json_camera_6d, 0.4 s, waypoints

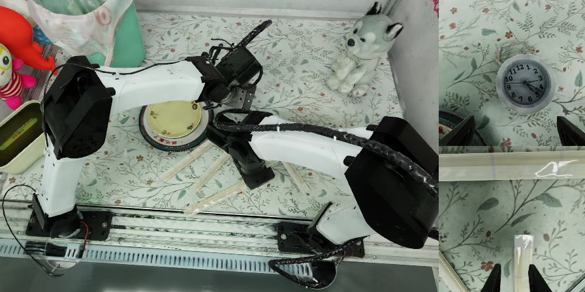R 88 70 722, 15 34 93, 44 81 -38, 28. L 29 -151 784, 16 -16 97, 95 28 -11, 91. Camera 717, -1 -43 -90
{"right": {"position": [0.088, 0.070, 0.722], "rotation": [0.884, -0.467, 0.027, 0.442, 0.815, -0.375], "gripper": 0.028}, "left": {"position": [0.029, -0.151, 0.784], "rotation": [0.251, -0.948, -0.193, 0.955, 0.276, -0.111], "gripper": 0.091}}

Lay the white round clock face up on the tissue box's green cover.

{"right": {"position": [0.089, 0.072, 0.720], "rotation": [0.880, -0.474, 0.025, 0.446, 0.810, -0.381], "gripper": 0.029}, "left": {"position": [0.046, -0.165, 0.803], "rotation": [0.189, -0.951, -0.244, 0.969, 0.221, -0.108], "gripper": 0.091}}
